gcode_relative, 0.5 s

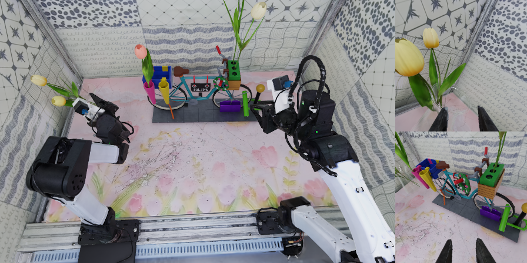R 284 -193 318, 77 51 -38, 48 -86 -16, 22. L 406 360 236, 74 66 14, 55 -71 44, 30. Camera -117 2 858, 51 -2 -86, -5 -100 -1

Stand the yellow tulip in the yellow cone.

T1 G91 G1 X0.0 Y0.0 Z0.0 A0.0 B0.0 C0.0 S21.8
T2 G91 G1 X-0.5 Y21.3 Z-12.7 A-4.1 B-0.9 C6.9 S31.1
